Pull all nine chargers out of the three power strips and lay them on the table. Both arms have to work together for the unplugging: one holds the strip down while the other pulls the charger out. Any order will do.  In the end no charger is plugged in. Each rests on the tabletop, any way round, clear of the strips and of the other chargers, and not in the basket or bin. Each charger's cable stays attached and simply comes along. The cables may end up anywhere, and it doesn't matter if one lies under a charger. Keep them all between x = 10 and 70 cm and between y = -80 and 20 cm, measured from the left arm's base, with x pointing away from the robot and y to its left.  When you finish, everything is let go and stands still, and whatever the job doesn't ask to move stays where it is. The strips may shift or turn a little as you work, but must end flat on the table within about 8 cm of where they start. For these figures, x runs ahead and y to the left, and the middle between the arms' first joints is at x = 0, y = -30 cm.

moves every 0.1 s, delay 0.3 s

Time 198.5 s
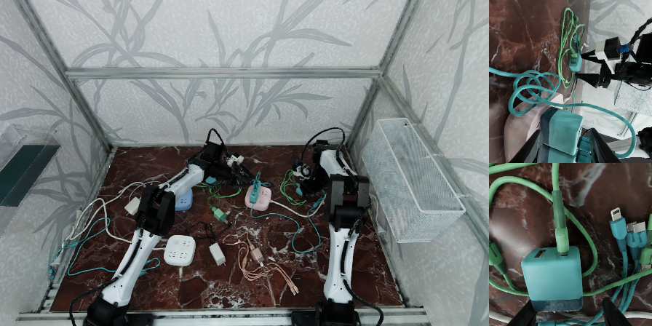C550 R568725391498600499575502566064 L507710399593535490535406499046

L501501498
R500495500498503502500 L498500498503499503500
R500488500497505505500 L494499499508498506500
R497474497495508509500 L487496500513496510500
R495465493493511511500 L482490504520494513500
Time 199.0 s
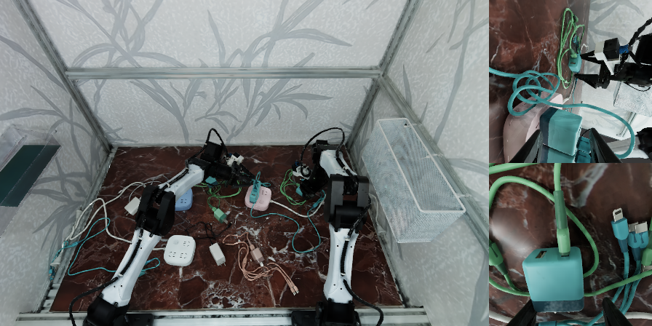C550 R568725391498600499575502566064 L507710399593535490535406500046

R495473489492511510500 L483490506519494512500
R491477480490512511500 L482491506520493513500
R485480474488513511500 L481496506520493513500
R482477474489512511500 L480501503518492514500
R474473478492513511500 L482499501520492514500
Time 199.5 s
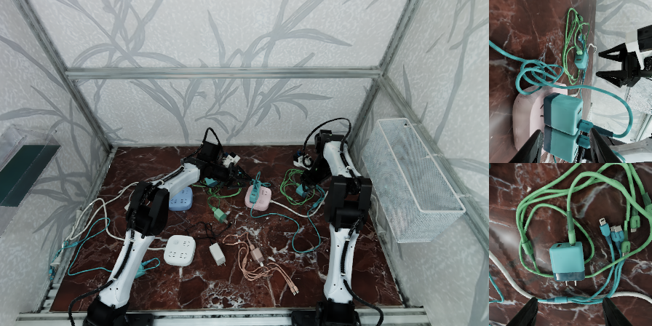C550 R564713391488599498578511561064 L503706396589545498545411490046

R467471481494513511500 L484496500522492514500
R463475482495512511500 L487495498521493514500
R457485484493512512500 L491494498522493514500
R454494488491513512500 L492495497522493514500
R457499493491513512500 L492498497521492514500
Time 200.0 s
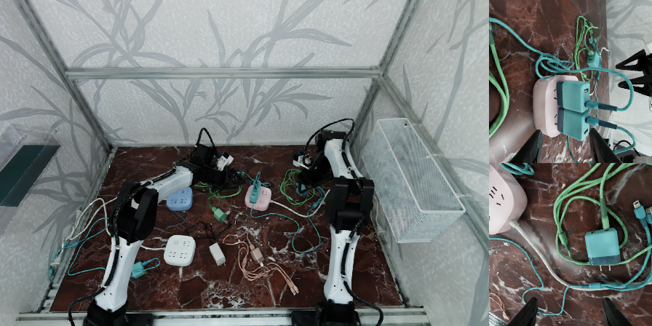C550 R555705384476597491583526550064 L496706390581558512559422480046

R456501499491513512460 L493498497521492514500
R455504505492514512460 L495497498522491514500
R458506509492513512460 L495497499521491513500
R458512516492514513474 L496496497522490514500
R458517521491514513484 L497495497524490515500
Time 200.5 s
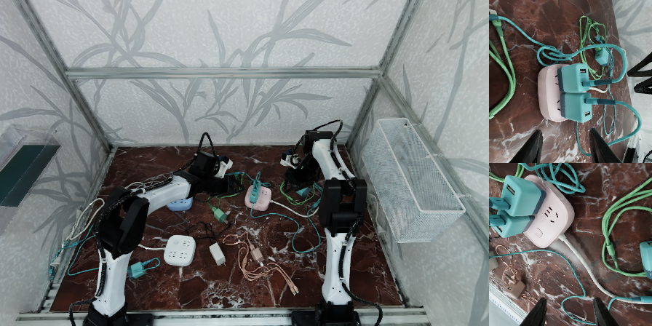C550 R538703380463592486584540537025 L496704382571565528570436469046

R466518521491513512500 L496495500521490514500
R473517517492512511500 L498495499523489514500
R479514513493511511500 L498495498525488516500
R486511510495509508500 L500498495526487517500
R491511507495506506500 L504497497526488516500
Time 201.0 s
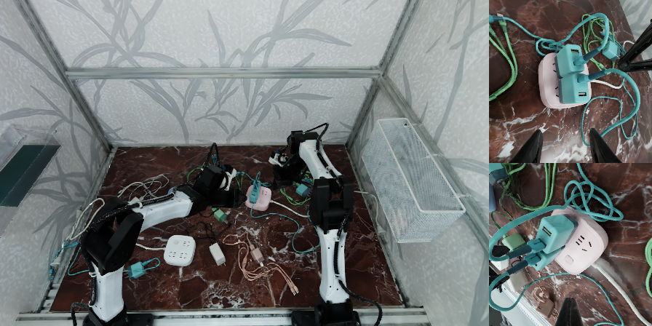C550 R524706384450585485582552523000 L498704374559567544580454462046

R494513504495504504500 L501495504523488513500
R496514503495502503500 L498496513521487512500
R496514503496502502500 L497497517519488511500
R497513503496502502500 L498501518517489511500
R498510503497502501500 L500506517515490511500
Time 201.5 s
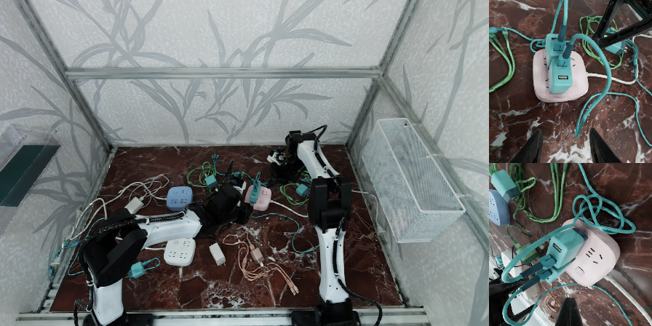C550 R521705386444582487580557518000 L503705366546564562588477458046

R498504503 L501510515513491510500
R499499503 L501509517514490511500
R499497503 L502505519515490511500
R500498501 L501503519514491509500
L499502517511492507500
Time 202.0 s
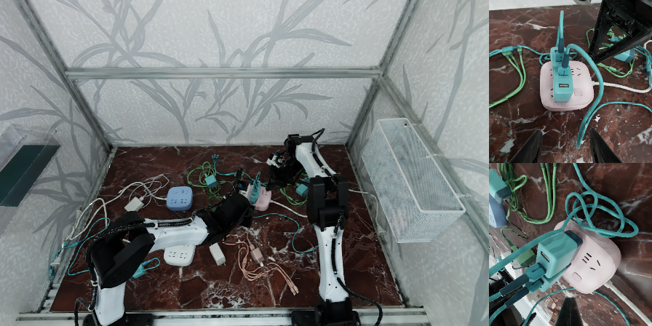C550 R520709386443581484580559513000 L504706367537558572592491461046

L495502515508493505500
L496502513506494504500
L497504512505495504500
L497504511504495504500
L497504509504496503500
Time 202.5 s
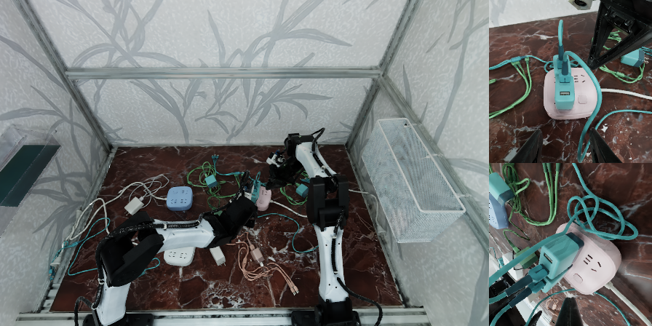C550 R520709387443581485580559514000 L505705369532554578593498464046

L496503506502497502500
L497500504502498501500
L498500502
hold
hold
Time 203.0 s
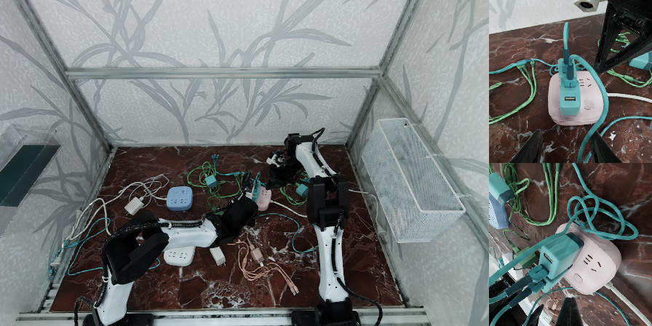C550 R520709387443581485580559514000 L505707371527552581594503467046

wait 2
L502503502
L504506505
L509511514
L513514520
L513516526
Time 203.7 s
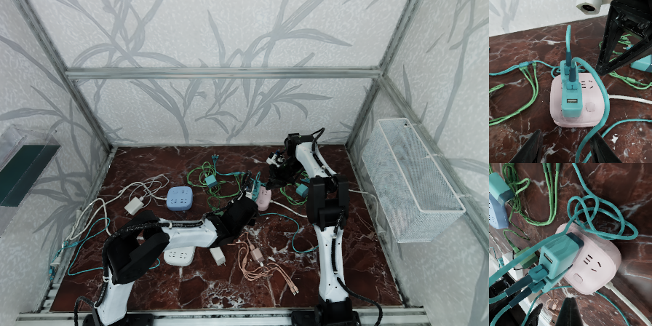C550 R520709387443581485580559514000 L505707372526551582595503468046

L512517528
R499503499500499500500 L509513522
R497506498 L508509516
R494515497500497500500 L505503507
R490524495500497500500 L504500503
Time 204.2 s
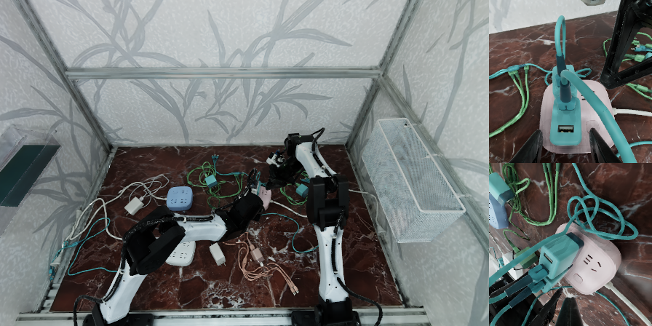C550 R520709387443581485580559514000 L510714382525551583595504469046

R487528496501497500500 L503499501499501499466
R487532497 L502499501499501499466
R490524501 L502500501499501499481
R493518504 L501500500499501499487
R496516505 L501500500499501499487
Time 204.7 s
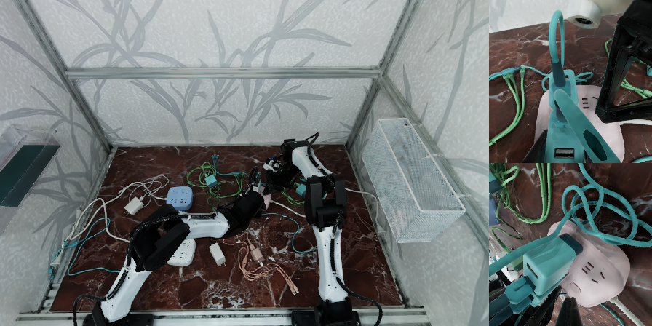C550 R517717383444580482579559515000 L510715383525551582595504469026

R498519504 L501500500499501499487
R499517501
R500514500
R507525496496500494500 L500498500
R514536492494499489500 L500495500
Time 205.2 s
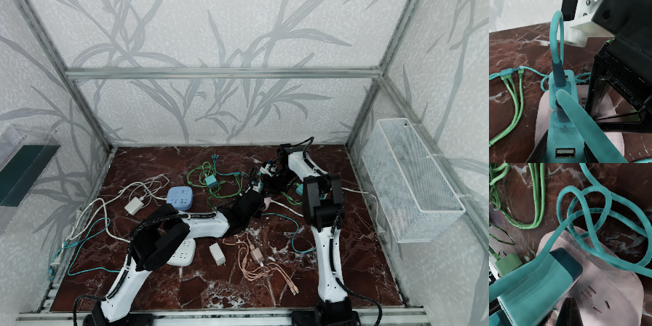C550 R515721385443580484578560518000 L511715383526551582595503468026

R520546488492499484500 L500493500
R525555485490498480500 L500491500
R525555485490498481500 L500491500
R524554485490499481500 L500489500
R524554485490499482500 L500486499
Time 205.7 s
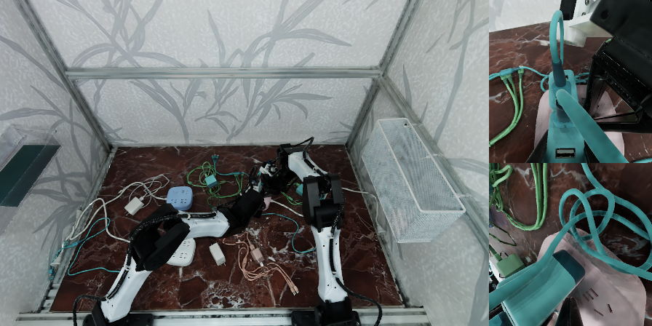C550 R514721385442580484578560518000 L511715383526552582595503468026

R524554485490499482500 L500483499
R524554485490499482500 L500481499
R524554485490499482500 L500477499
R524554485490499482500 L500473499
R524554485490499482500 L500468499
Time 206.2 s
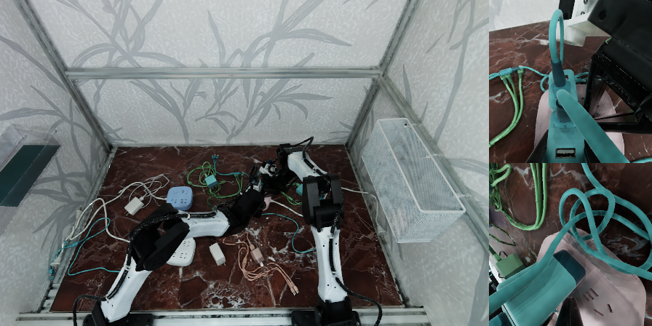C550 R514721385443580484578559518000 L511715383526552581594504467026

R524554485490499482500 L500464499
R524554485490499482500 L500462499
R524554485490499482500 L500459499503499498490
R524554485490499482500 L500457498503499498490
R525554486490499482500 L500454499504499497490
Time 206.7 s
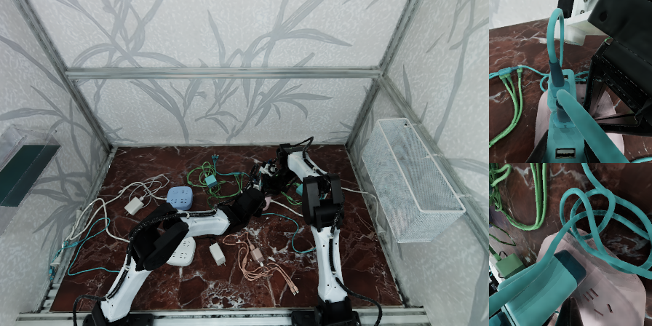C550 R514721385443580484578559518000 L511715384526555580594504467026

R525554486491499482500 L500451499504499497490
R525554487491499482500 L501450499505499497490
R526555488491499482500 L501451500506499496490
R526555488491499482500 L501451501506499496490
R526555488491499482500 L501451501506499495490
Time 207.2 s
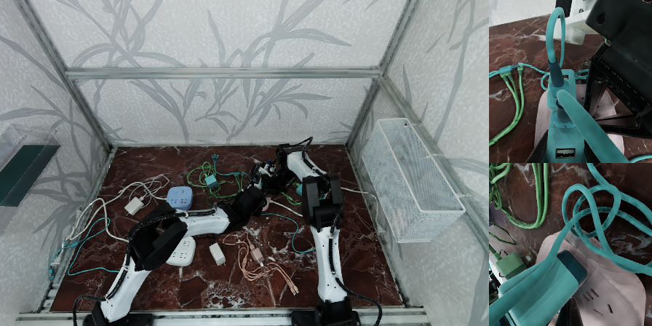C550 R514721384443580483578559518000 L510714383525557578594505467026

R526555489492499482500 L502451501507499495490
R526555489492499482500 L502451501507499495490
R527555490492499482500 L502452502507498495490
R528556491493500482500 L501454505508498494490
R529556493494500481500 L503456507508498494490
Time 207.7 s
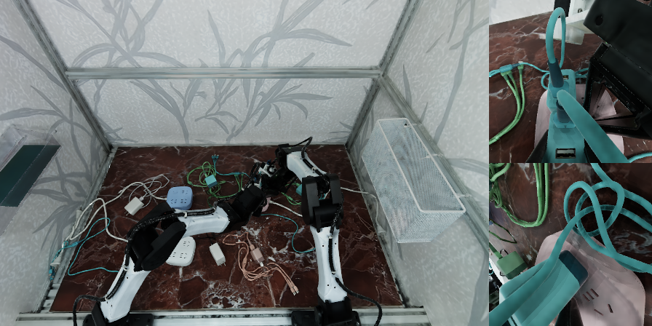C550 R513720383443580482578560518000 L510714382524559577594505466026

R528554492494500482500 L504473506506498495490
R528554492493500482500 L503506504
R529554492493500482500 L498537498496500505490
R529554492494500482500 L496547494493501508490
R529554492494500482500 L496545494493502507490
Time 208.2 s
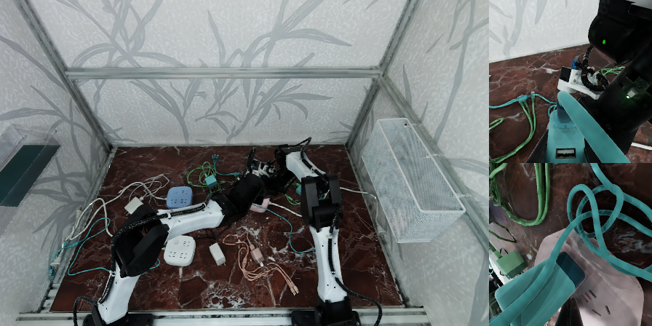C550 R513721383443580481578560518000 L511691385528546584595499469026

R528554492493500482500 L497536494494502506490
R528554492493500482500 L497532493493502506490
R528554492494500482500 L497531493493502507490
R529554492493500482500 L496531493493502507490
R529554492493500482500 L496531493492502507490
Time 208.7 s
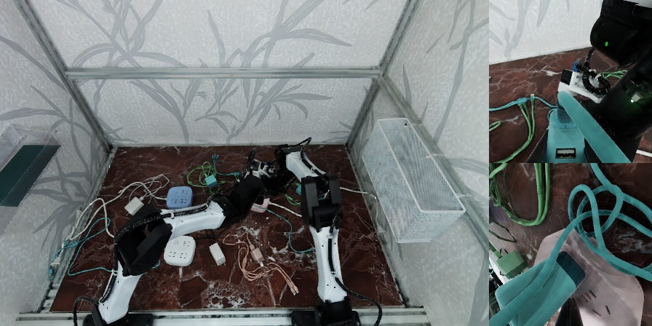C550 R513721383443580481578560518000 L511693386527544586595499470026

R529554492493500482500 L495530488490506510490
R528554492493500482500 L494529484487509512490
R528554492494500482500 L494527471482515516490
R528554492493500482500 L494526457478520519490
R529554492493500482500 L498529446475524521490
R529554492493500482500 L500529441474525522490
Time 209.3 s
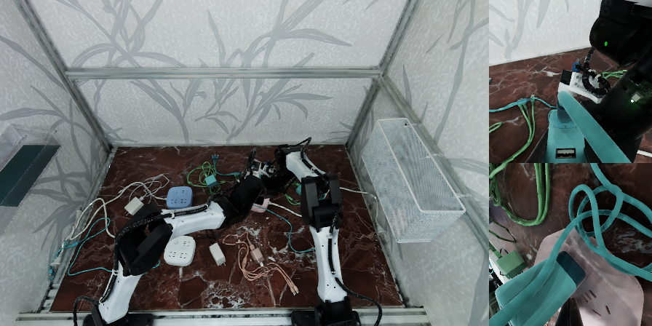C550 R513721383443580481578560518000 L511693385528545585595501468026

R528554492493500482500 L507519443477524519490
R528554492494500482500 L517500448482523513490
R528554492493500482500 L525491456485522509490
R529554492493500482500 L528493461486522508490
R524545493495500485500 L526505463484522510490
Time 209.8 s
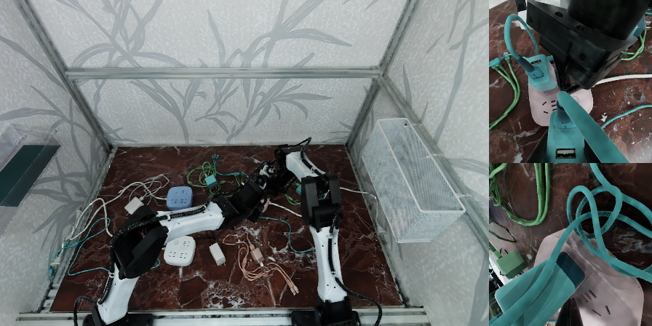C550 R513721383443580481578560518000 L511708367530576557581511442026

R519535495496500488500 L523514463483521513490
R514526496497500491500 L521517464483521513490
R511519497497500493500 L518514466484520512490
R510517497498500494500 L511506473488516508490
R507511498498500496500 L507504478490512506490
